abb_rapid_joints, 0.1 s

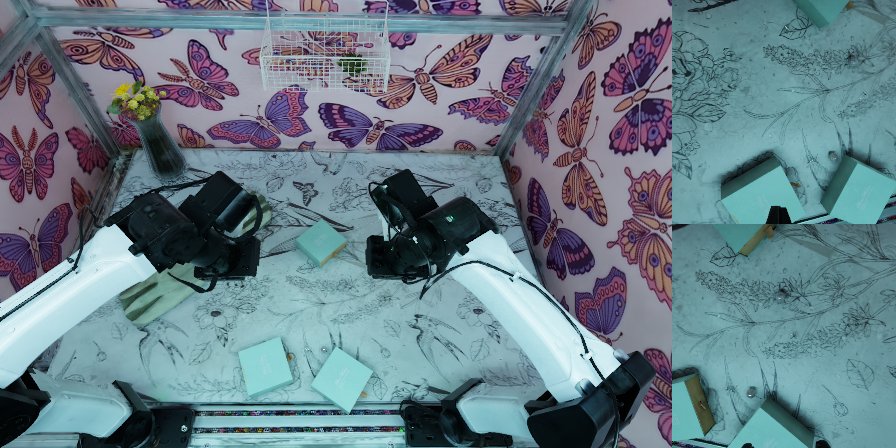R joints 32 76 78 -72 -3 31, 234 -148 228, 25 23 -94, 6 -97 -23, 28. L joints -42 82 83 -70 0 -40, 232 91 228, 25 -24 -94, -8 -97 23, 0. Camera -93 -48 851, 56 -3 -83, -1 -100 3
T_ROB_R: MoveAbsJ [32.1,76.1,78.1,-72.0,-3.4,30.8], vmax, fine, tool0;
T_ROB_R: g_MoveTo 28.5;
T_ROB_L: MoveAbsJ [-42.3,82.5,83.2,-70.1,0.1,-39.8], vmax, fine, tool0;
T_ROB_L: g_MoveTo 0.0;

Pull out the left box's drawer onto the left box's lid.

T_ROB_R: MoveAbsJ [32.4,75.8,76.8,-71.0,-4.2,28.5], vmax, fine, tool0;
T_ROB_R: g_MoveTo 27.1;
T_ROB_L: MoveAbsJ [-42.1,82.5,83.2,-70.1,0.1,-39.8], vmax, fine, tool0;
